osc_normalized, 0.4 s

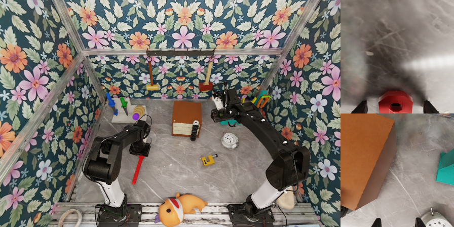R 424 -173 212, 54 18 -82, 29 -96 -2, 33. L 294 238 15, 1 0 -100, -17 -98 0, 57. Camera -119 66 889, 64 1 -77, 0 -100 -1

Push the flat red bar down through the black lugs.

[0.000, 0.000, 0.000, 0.000, 0.000, 0.000, 0.30, 0.003, 0.000, 0.003, -0.008, -0.004, -0.004, 0.63]
